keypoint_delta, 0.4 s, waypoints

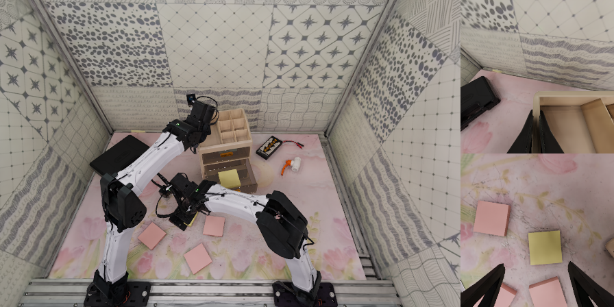R -167 788 365, -39 90 20, 45 -1 90, 92. L -133 600 645, -19 52 83, 98 1 22, 9. Camera 872, 1 77 64, 100 -1 0

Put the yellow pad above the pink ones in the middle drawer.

R500520529508503481492504497 L502499499495500499507500502
